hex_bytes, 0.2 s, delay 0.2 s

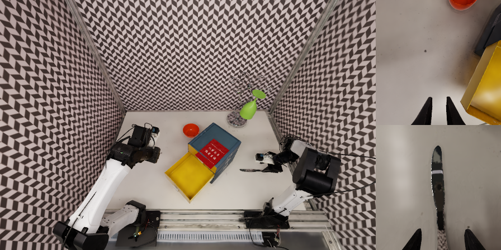R 415 840 365, -42 91 4, 10 0 100, 45. L -168 652 359, 16 86 48, 95 0 -32, 15. Camera 889, -1 78 63, 100 2 0

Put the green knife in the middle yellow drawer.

7DF8068417FE8017F3940800800800800800800D67
